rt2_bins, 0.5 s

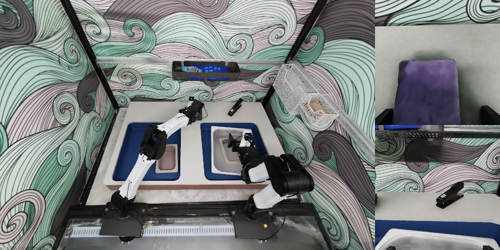R 365 -276 160, 100 4 -3, 4 -100 2, 92. L 573 -5 106, 76 3 -65, 3 -100 0, 91. Camera -142 21 857, 63 -1 -77, 2 -100 2

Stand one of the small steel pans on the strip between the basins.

0 128 128 128 128 128 128 0 105 137 159 118 142 125 2
